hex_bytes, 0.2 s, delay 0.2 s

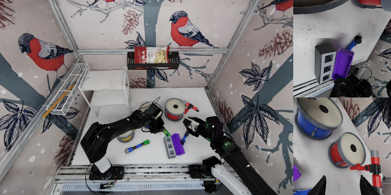R 258 669 370, -41 50 76, 48 -59 65, 50. L 106 728 348, 63 77 2, 73 -61 32, 11. Camera 879, 0 76 65, 100 0 0

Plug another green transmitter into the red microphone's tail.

80080080080080080075B8788FF8A07EC7FE6DCFFF
